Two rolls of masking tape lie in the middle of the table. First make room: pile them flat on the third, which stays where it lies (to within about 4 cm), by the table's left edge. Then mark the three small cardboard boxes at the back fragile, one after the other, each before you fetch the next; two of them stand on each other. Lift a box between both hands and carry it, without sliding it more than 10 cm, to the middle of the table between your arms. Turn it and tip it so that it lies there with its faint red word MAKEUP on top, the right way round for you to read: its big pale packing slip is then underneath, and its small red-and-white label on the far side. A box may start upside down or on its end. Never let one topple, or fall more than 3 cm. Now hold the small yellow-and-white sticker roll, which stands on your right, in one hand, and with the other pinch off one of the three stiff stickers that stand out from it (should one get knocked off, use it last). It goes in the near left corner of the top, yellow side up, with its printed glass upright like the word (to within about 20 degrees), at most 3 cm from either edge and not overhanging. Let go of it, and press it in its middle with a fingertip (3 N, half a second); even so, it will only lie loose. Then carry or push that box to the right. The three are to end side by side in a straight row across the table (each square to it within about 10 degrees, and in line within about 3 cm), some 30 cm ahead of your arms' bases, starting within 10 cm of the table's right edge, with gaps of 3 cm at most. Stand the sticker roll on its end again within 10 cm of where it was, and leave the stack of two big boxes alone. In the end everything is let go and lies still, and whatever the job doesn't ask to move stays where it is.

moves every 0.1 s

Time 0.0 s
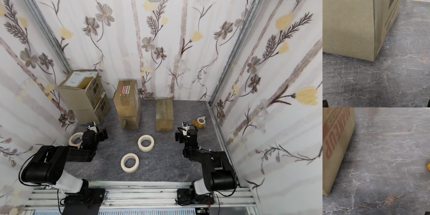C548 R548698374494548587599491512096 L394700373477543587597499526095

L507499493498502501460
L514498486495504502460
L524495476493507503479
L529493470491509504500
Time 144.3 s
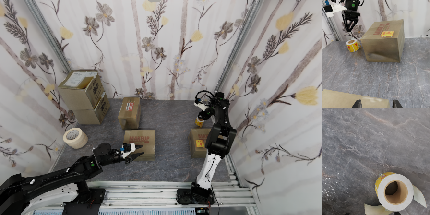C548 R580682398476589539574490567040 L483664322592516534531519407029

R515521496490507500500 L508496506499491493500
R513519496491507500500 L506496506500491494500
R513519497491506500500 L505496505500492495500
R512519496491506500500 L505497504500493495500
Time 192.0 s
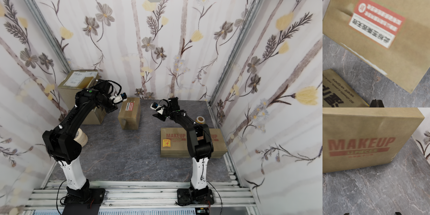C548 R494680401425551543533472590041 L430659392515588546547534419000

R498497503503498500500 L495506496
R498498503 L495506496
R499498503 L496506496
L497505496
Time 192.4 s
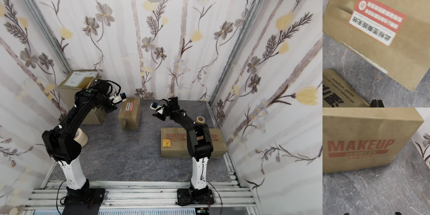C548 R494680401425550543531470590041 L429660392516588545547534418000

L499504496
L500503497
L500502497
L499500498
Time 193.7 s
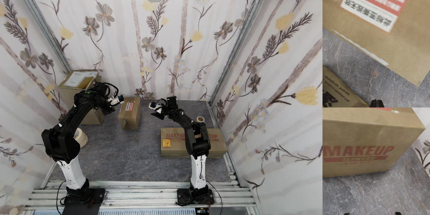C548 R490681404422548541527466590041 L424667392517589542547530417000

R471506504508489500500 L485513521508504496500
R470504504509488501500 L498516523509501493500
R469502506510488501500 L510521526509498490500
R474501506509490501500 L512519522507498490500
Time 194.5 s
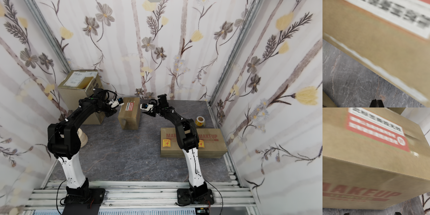C548 R472683411414540531508450586041 L424683402529584545549527417000

R481511499502494499500 L512512521503505496500
R482512501500496499500 L513505523505503497500
R484512499 L515501522506502498500
R485512499497500498500 L517501520506501498500
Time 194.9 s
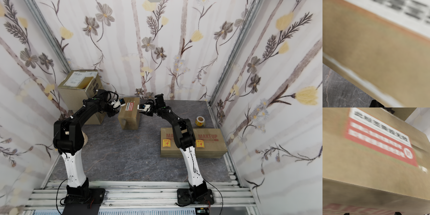C548 R466685412412538529504447585041 L425688407532584544548526416000

R480508491497498499500 L529495511505504495500
R475503486497496500500 L542489504504508492500
R480503487497497500500 L538487502504507493500
R476498482497494501500 L543485499503509491500
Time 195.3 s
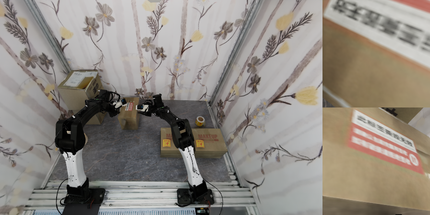C548 R464685412412538528503447585041 L428689407533583544547527416000

R470493476498491502500 L552483496503512488500
R472484475499491503500 L550478494502512489500
R473474474499491503500 L547473492501512489500
R474465474499492503500 L546466492501512490500
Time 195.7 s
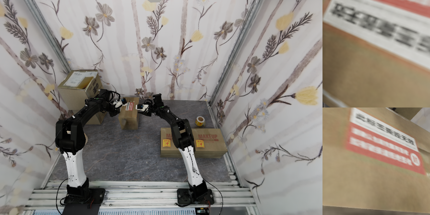C548 R464685412412540527503448586041 L429687407534584543546525415000

R474456475500493503500 L545461492501512490500
R474453473501495504500 L545454491503514489500
R474452472502497504500 L547449489504516489500
R475451467503499504500 L547454485505518489500
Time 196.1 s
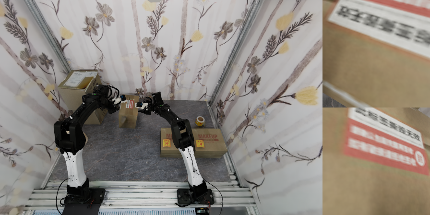C548 R464681412413541529505450586041 L430678406535584542545524414000

R477448464505500505500 L548458483505519489500
R478450461506500506500 L547470479504520489500
R477450463507501507500 L547474477504520490500
R477451464508501508500 L547474477505520489500
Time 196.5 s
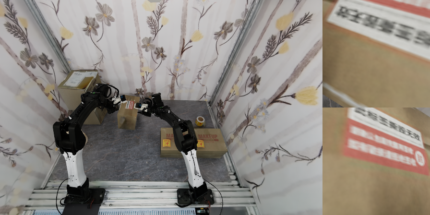C548 R465678406417543535511451587041 L431676403537585537539523411000

R478452465509502509500 L547473475505520489500
R479452464510503509500 L548472474505521489500
R480452465510504510500 L549472473505522489500
R481451465510505510500 L549473471505522488500
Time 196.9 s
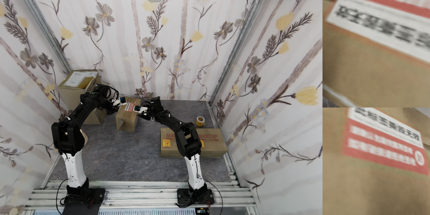C548 R466677399421544542518451586041 L431676399539585534531523408000

R482452465510505510500 L549474469505522488500
R483453465510506510500 L549475468504522488500
R484452467511506511500 L550474468504523488500
R484453468511507511500 L550475467504523488500
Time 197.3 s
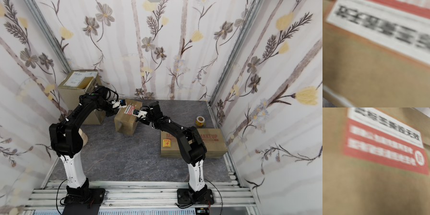C548 R467677391426545550527451583041 L432676394541586531522524405000

R485454469511507512500 L549476466503523488500
R485454469510507512500 L548477465503522488500
R486454471510507512500 L548477465502522487500
R487454473510507512500 L548478465502522487500
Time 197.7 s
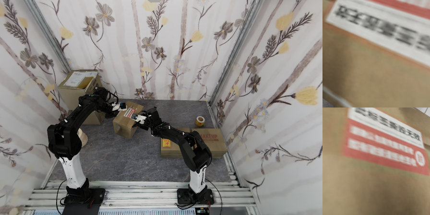C548 R468677383432546558535451580041 L434676390543586528512525404000

R487454474511507513500 L548478465501521487500
R488455475511507513500 L548479464501521487500
R488455476511507513500 L547479463501521487500
R488454477511507513500 L547479463500520487500
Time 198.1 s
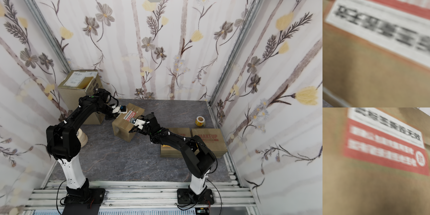C548 R468678376439546564542450576041 L435677386544586524503526403000

R489454478511507514500 L546479463500520487500
R489455478511508514500 L546479464500520487500
R489455479511508515500 L546480464501520486500
R489456480511507515500 L546481467502520486500
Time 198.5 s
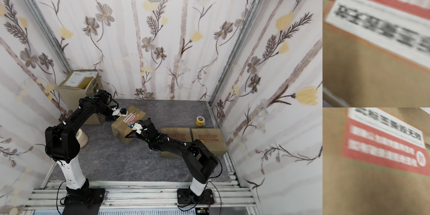C548 R469679369446546570549449571041 L436678382545587522495527404000

R489458481511507516500 L546482469502519486500
R487467483510507516500 L546487471503519486500
R485477484509506515500 L544493472502518487500
R483483487509502515500 L541505474500515487500
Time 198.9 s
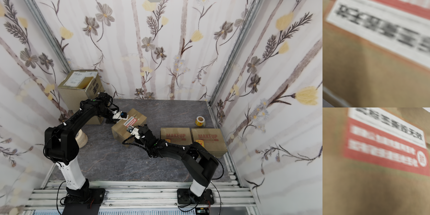C548 R469683363452546575554448567041 L438681379547586520487528405000

R482487491509499515500 L538514478498512488500
R481481496510498515500 L536507481498510488500
R480481497509497515500 L534506482497509489500
R482490495507496512500 L533513480495509490500
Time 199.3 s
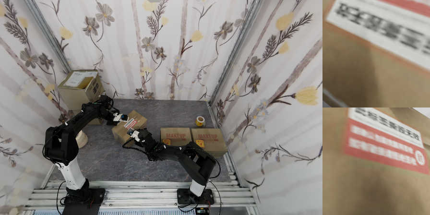C548 R469686363452542577557448564041 L438685381548585522487532406000

R485491493506495511500 L530515479494509491500
R488493491505496509500 L528515480493509492500
R496498488502496505500 L520511484493508495500
R502503485500497502500 L510509489494506498500
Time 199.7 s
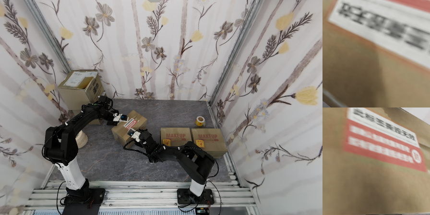C548 R469686363451538578558448562041 L439686382550583524487535407000

R501503485499497501500 L509509489494505499500
R504503484498498500500 L504502490495504499500
R509500486498501499500 L499494492496503500500
R514500487498502498500 L496489494498502500500
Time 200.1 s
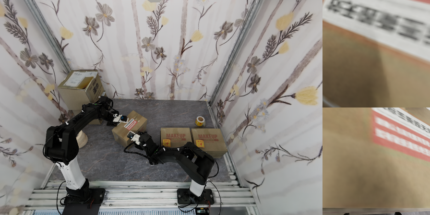C548 R468689359449541575555448566041 L438686380550584521484532407000

R515499489498503498500 L496487496
R513490491500502501500 L491485500500500500500
R511483491501502503500 L487481504501499500500
R509483492502502503500 L491483504
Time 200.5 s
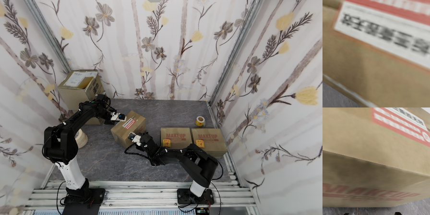C548 R470687357448542575555448566041 L435683381549585522485533407000

R508487494501502502500 L496489500
R508493496 L502496496
R508497496 L503497496
R508496497 L503496498
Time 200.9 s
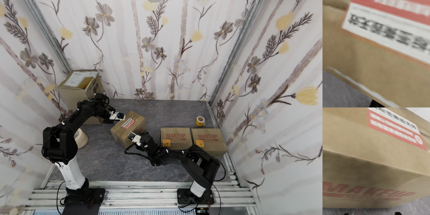C548 R470686356448541575555448566041 L434682381548585522485533407000

R508495497 L503496498
R507495497 L503496499
R505497498 L503496500
R503499500 L503497500
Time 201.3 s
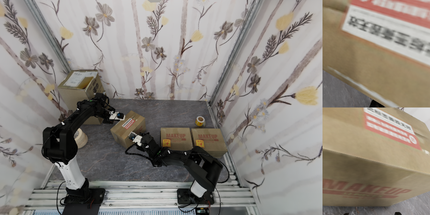C548 R471684355448540575556449566041 L434681381549585521485532407000

R502501501 L502498500
R502501501
hold
hold
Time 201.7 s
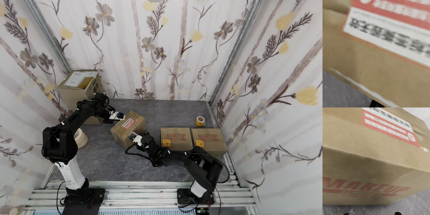C548 R472685356449541576556449565041 L434681381549584521485533407000

hold
hold
R504498498500499500460 L494494499501499502540
R509496496500498500460 L488489498503498503540
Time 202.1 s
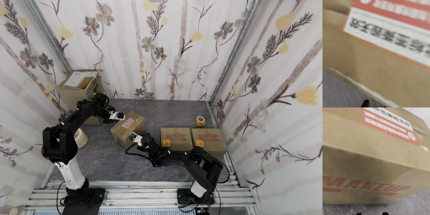C548 R472685355449541576556449565010 L434681381549584522485533407026

R514492504497495500481 L484483494507497507540
R515488513495492501500 L480478489510495510526
R518486524493489500500 L476473484515493515518
R515485527491484500500 L473473483518491517506
